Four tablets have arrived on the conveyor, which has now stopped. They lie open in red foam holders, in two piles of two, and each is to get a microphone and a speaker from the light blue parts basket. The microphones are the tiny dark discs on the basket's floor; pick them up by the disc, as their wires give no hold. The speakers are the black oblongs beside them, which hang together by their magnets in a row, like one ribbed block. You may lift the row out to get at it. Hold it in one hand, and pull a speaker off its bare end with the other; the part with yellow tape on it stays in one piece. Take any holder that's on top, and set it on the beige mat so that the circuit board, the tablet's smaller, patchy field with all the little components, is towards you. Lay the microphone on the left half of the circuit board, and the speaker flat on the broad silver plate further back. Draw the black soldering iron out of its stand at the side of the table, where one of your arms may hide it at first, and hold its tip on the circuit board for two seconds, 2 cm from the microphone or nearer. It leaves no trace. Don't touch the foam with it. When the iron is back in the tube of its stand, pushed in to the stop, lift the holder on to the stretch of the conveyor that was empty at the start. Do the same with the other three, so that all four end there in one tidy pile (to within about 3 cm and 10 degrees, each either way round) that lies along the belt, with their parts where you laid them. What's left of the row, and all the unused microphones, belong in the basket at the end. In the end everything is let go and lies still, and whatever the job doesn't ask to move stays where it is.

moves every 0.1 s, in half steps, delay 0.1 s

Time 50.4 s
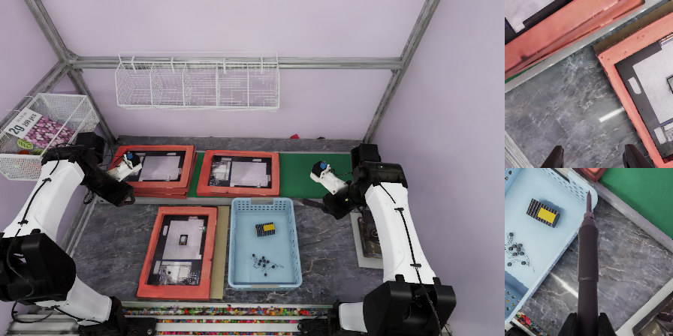C551 R545665348473593523576506565014 L404674360513597521586499450047

R355474502493480491490
R352474498496480491490
R354476483498480492490
R355478469500482493490
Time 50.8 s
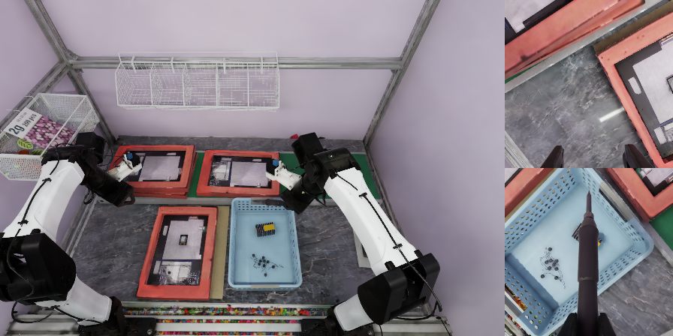C551 R518661346472595516563505578014 L404674360513597521586499450047

R363478448501484494490
R368478437503484495490
R377482422505484496490
R381484415505486496490
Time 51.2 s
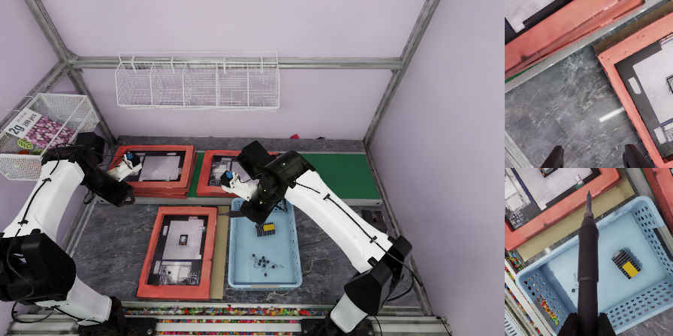C551 R493659334472595512549503587013 L404674360513597521586499450047

R378480411507484500490
R372474414510484503490
R368484425512484514490
R369496435514484523490
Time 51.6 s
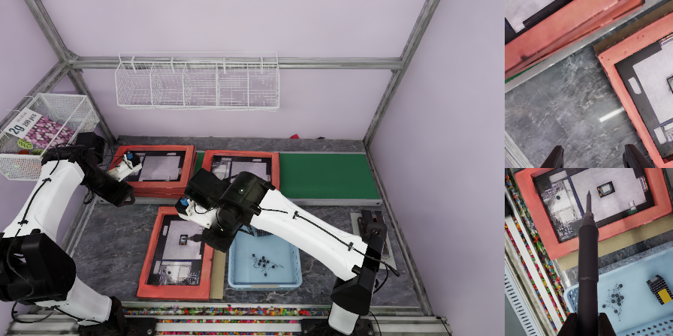C551 R471657316469594510535501594013 L404674360513597521586499450047

R407564468510492515490
R436622499507498509490
R481636512501502494490
R502594515501504494490
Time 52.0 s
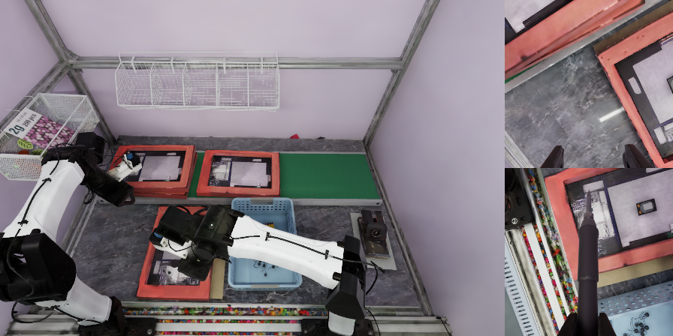C551 R464676307473596507528501596013 L404674360513597521586499450047

R490528517504502505490
R486502520507502509490
R486490520507502509490
R490490517506502506490
